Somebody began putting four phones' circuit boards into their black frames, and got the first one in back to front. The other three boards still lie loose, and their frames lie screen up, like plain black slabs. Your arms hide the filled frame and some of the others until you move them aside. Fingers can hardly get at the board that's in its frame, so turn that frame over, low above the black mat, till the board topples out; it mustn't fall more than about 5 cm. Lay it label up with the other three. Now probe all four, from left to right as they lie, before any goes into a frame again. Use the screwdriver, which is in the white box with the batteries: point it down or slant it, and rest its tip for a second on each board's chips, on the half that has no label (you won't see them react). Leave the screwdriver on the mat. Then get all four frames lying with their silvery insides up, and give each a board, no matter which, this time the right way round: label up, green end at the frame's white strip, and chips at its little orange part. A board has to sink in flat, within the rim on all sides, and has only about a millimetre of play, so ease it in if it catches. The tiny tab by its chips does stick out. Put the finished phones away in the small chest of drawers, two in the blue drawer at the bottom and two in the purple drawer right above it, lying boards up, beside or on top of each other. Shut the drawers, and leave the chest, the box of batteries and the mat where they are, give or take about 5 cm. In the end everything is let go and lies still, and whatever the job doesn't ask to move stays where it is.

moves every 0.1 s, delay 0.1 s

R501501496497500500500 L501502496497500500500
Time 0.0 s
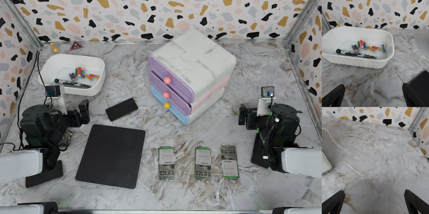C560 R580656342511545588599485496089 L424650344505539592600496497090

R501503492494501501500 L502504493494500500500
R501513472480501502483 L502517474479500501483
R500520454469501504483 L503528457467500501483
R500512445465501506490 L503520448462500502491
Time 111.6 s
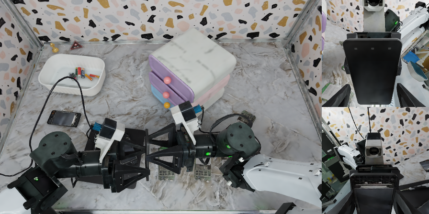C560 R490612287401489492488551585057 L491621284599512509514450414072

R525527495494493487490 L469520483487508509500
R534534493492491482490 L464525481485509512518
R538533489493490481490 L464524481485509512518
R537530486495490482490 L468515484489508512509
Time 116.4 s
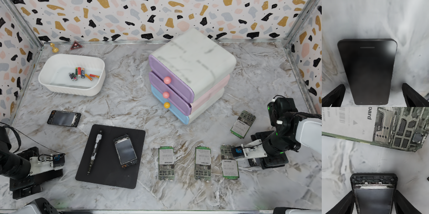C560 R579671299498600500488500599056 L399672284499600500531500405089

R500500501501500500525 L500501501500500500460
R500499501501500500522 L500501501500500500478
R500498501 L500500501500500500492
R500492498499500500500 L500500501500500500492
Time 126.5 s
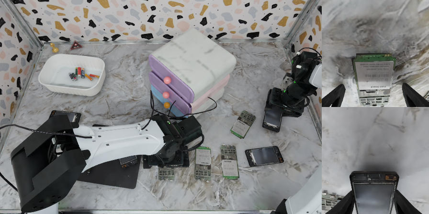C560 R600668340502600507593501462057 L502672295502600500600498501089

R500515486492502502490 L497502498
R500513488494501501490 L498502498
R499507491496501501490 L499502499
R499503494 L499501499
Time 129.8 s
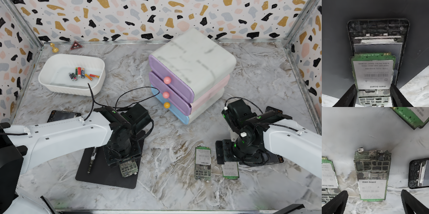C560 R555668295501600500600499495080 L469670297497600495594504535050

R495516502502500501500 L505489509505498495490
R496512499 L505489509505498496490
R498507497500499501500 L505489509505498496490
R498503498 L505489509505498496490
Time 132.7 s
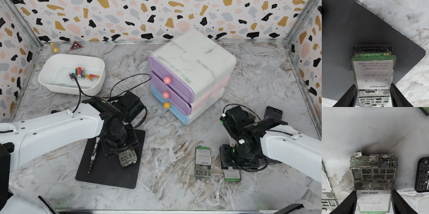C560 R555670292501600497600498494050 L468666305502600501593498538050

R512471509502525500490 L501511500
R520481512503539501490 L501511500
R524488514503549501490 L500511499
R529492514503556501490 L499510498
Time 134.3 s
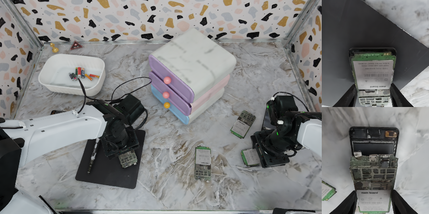C560 R577667300499600501515501401050 L468670305502600500593498537050

R504501503
R504500503
R504500503
R503500503
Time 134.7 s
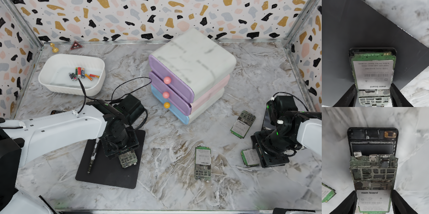C560 R577668299499600500513500401050 L468670305502600500593498537050

R502499503
R501498504
R501497504
R501498504
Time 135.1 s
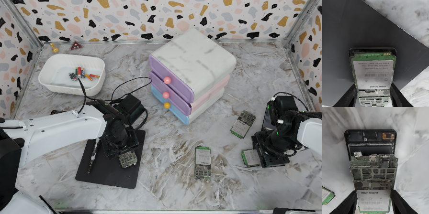C560 R577668300499600499512500401050 L468670305502600500593498537050

R501498502
hold
hold
hold
R503500500 L499500500500500500515
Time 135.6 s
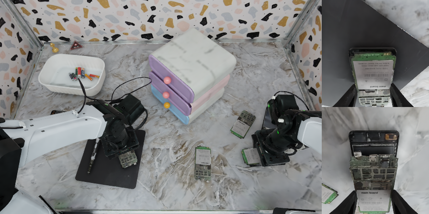C560 R577667300499600500512500401050 L468670305502600500593498537050

R505500500 L499500500500500501515
R511500501 L500499500500500501514
R515500501500497500490 L500498500
R514501501500497500490 L498492498
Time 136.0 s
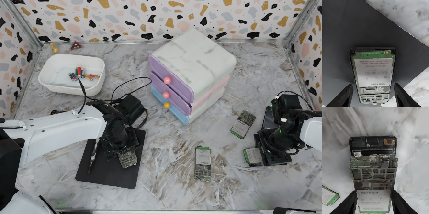C560 R580667301499600500509500400050 L468670305502600500593499537064

R510501500500496500490 L498486497499500501500
R504501501500496500490 L499476487498501502500
R502500501500496500490 L501466478498501502500
R500500501500497500490 L511459464500503501526
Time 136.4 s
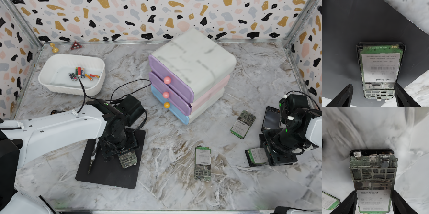C560 R583667301499600500510500401050 L467666301499600496593503536064

L517458453500504501526
R500502501 L526461445501505501513
R500503503501498500490 L532464443501505500500
R500505503 L543469448501506499500
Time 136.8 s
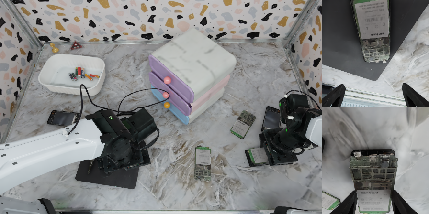C560 R583667301499600500511500401050 L474656286498600497597503525089

R500507503 L551473454502506498500
R500508500 L561482470501508498500
R499508496499498500490 L567493482501509499500
R499507494 L568505503500510500500
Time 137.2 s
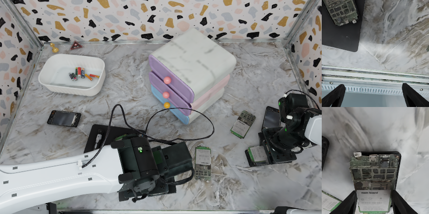C560 R583668303500600502511502401050 L496649271500600499600500509089

R499506493 L567511517501510500500
R499506493 L561517532501511501500
R498506493 L556521540501512501500
R498506493 L548523547501511501500
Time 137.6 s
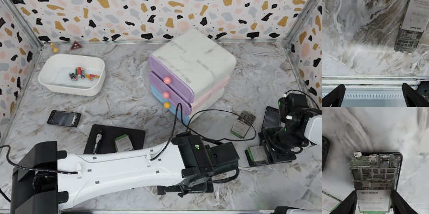C560 R583669303500600502512502401050 L516654276500600498600500501089

R499504494 L543523550501510500500
R499502497 L534522541502509499500
L527522533502507498500
L514521519502505499500
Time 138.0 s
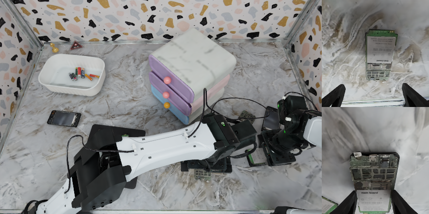C560 R583670301499600500512500401050 L531664291502600499600498492089

L509521512502503499500
L505518508
L502518506501501500500
L499516505
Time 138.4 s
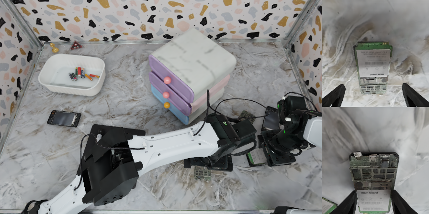C560 R583670301499600500512500401050 L533669292502600499599498489089

L498513505
L499510505
L501506506
L502503507
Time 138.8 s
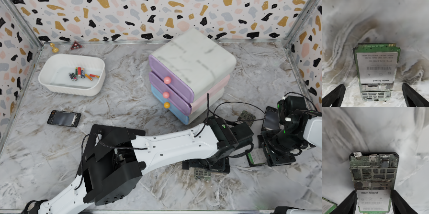C560 R583670301499600500512500401050 L532672292500600498599500489089

L502503506
L501503506
L501503505
L500503504
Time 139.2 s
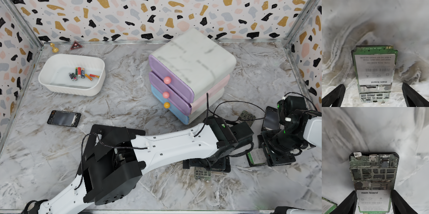C560 R583670301499600500512500401050 L532672293502600499599498489089

L499502502
L499502501
L499502501
hold
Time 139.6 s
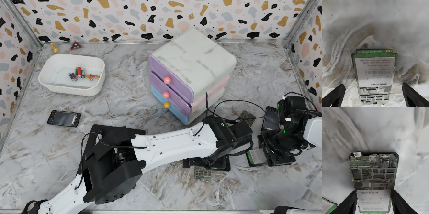C560 R583670301499600500512500401050 L532672293502600499599498489089

hold
hold
R500500500500500500515 L500501500500500501460
R500500500500500500515 L499501500500500501460
R500499499500500500511 L500501500500500501472
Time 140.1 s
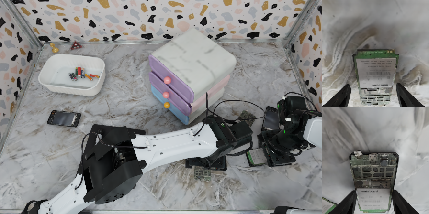C560 R583670301499600500512500401063 L532672294500600500599500489051

R500497499 L502500499499500500491
R500491497 L502500499499500500492
R499485496498500500500 L501500499500500500493
R496478503498493500500 L501499499500500499460
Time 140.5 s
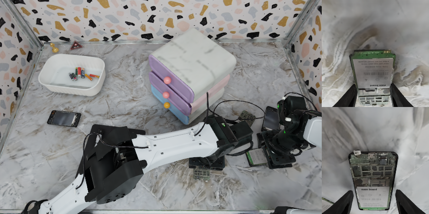C560 R583669300499600499512499401063 L532672294500600500599500489050

R494473512499487500500 L501498499
R488477533501473500519 L500493499499500500490
R483485546501462500519 L498487498
R478495556500452499510 L496477497499500502490
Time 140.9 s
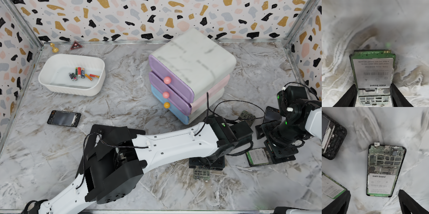C560 R581663306499600500527500404077 L532672294500600499599500489050

R477500560500448499500 L493466496
R480503554502454499500 L489458494499502500490
R484506547503461499500 L484455492500504498490
R491512530503474499500 L467450485501508497490
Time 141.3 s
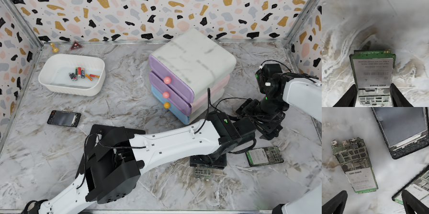C560 R573664325500600500570500429082 L530667293497600499599502488050

R495517521503484500500 L454443480502511495490
R497518512502491500500 L440443476501515495490
R498518507501495500500 L436448476501517495490
R498515501 L430456476500519496490
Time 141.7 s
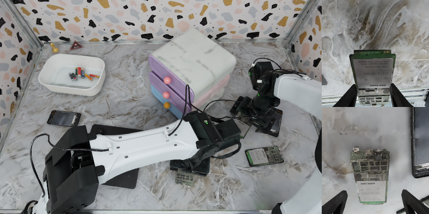C560 R572669329500600501578501438082 L514656287496600498597503478050

R498511498499498500500 L425462476500520498490
R498506499 L423465478499521498490
R498504502 L420466479498522499490
R498504502 L417470482498524499490
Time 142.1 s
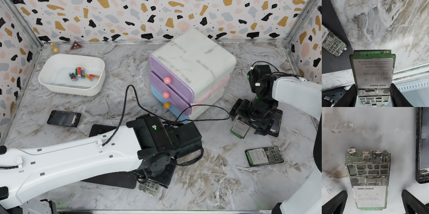C560 R572671328500600500579500438082 L487645279496600498591503458050

R498504501 L415474483497526500490
R498504501 L417479487497528500490
R498503501 L420482490497530499490
R499502501 L427488496498531499490
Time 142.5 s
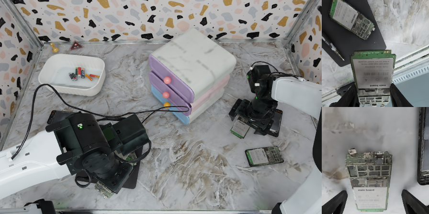C560 R572672328500600500579500439082 L465639278497600499582502443050

L433491500498532498490
L442496507500533498490
L448499513501533498490
L451503520503534498490
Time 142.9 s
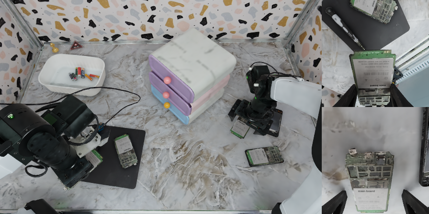C560 R572672328500600500579500439082 L443636283498600499569500428050

L453505527504535499490
L453510537506536500490
L454513546507537501490
L455518555507537501490
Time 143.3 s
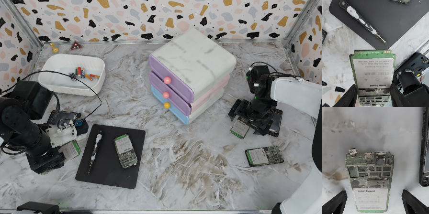C560 R572672328500600500579500439082 L423640293498600498549499413050

L456519562507537501490
L461520569508536501490
L464520573509534501490
L470521573508532501490
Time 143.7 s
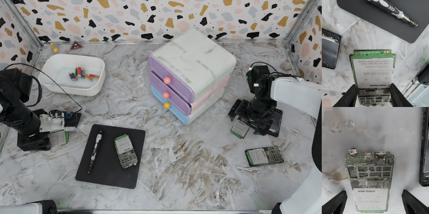C560 R572672328500600500579500439082 L411649308498600496525496403050

L474522572507529501490
L480523566506525500490
L484523560505521500490
L489520543504515500490
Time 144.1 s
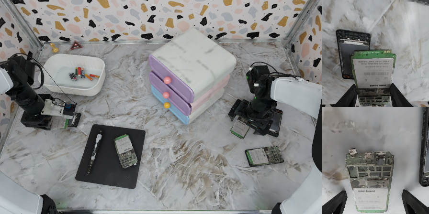C560 R572672328500600500579500439082 L402661329498600497499497400050

L493516530504511500490
L498507513503507499490
L500501506502504499490
L501495504502502499490
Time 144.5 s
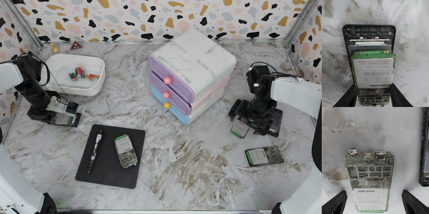C560 R572672328500600500579500439082 L400669337498600497488496401050

L501494503
L501493503
L501492503
L501492503
L501492503
L501493503
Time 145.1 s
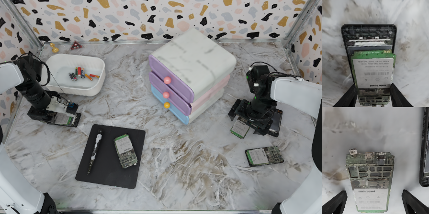C560 R572672329500600500579500439082 L400669338498600497487496401050

L501493502
L502494501
L502495500
L502495499
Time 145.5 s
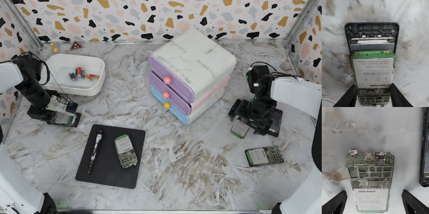C560 R572672329500600500579500439082 L400669338498600497486497401050

L502495499
L501496499
L501498499
hold
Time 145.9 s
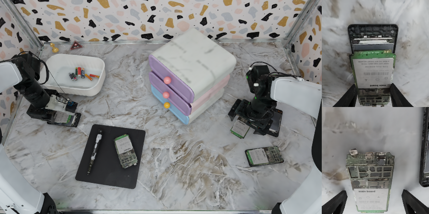C560 R572672329500600500579500439082 L400667338498600499487498401050

hold
hold
R500500500500500500460 L503501499
R500500500500500500460 L506501499
R500500500500500500478 L512501498
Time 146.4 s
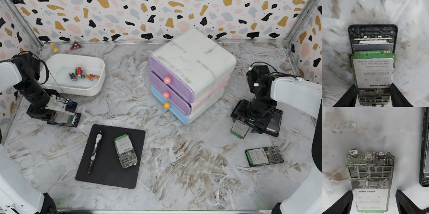C560 R572672329500600500579500439057 L400667338499600499487498401050

R500500499500500500492 L517501497
R500500499499500500492 L518502496
R500500499499500500492 L517502497
R500499499 L511503498
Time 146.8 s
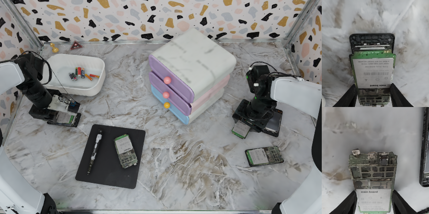C560 R572672329500600500579500439050 L404667338499600498486498401050

R500497499499500500460 L506503498
R500492497 L505503498
R500487495 L505503499
R505479493497499500490 L504504501
